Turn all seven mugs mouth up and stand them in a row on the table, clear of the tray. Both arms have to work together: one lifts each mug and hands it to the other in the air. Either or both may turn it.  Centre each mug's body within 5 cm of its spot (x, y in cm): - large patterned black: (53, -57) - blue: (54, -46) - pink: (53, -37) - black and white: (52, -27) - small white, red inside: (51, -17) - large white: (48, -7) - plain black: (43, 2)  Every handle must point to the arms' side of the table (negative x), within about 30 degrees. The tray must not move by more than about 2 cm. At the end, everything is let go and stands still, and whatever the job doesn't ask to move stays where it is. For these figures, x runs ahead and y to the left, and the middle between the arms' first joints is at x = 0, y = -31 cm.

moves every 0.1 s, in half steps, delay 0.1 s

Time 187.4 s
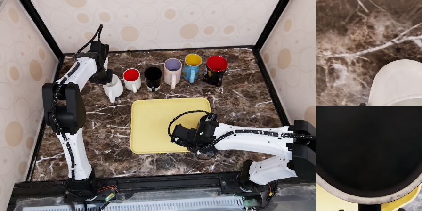C560 R545691324520589542590500457048 L434689400488594532599515495007

R507516505
R506512503
R507510502499500493500
R510510502499500493500
R511510501499500493500
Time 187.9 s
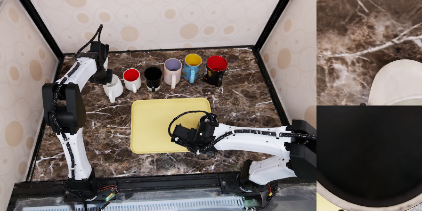C560 R545692324519589542590501457048 L434689400488594532599515495007

R508506500
R508504500
R506504500
R506502500
hold
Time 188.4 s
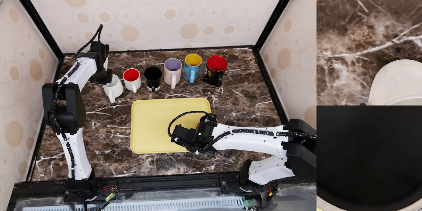C560 R546693324521588542590499457048 L434689400488594532599515495007

hold
hold
hold
R501500501500500500460 L503494506503500500539
R501500501500500500460 L507486510506500497539
R500500500500500500469 L505488506504500499528
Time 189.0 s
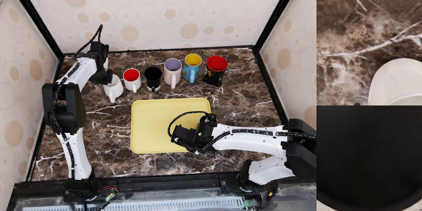C560 R546693324521588542590498457022 L435689399488594531599514495031

R500500500500500500486 L503488506503500500500
R500500500500500500486 L502474493499500501500
R500500500500500500486 L501458483494500503500
R508476500500498494490 L512408489502498496500
R517450498499496490490 L523364495509498489500
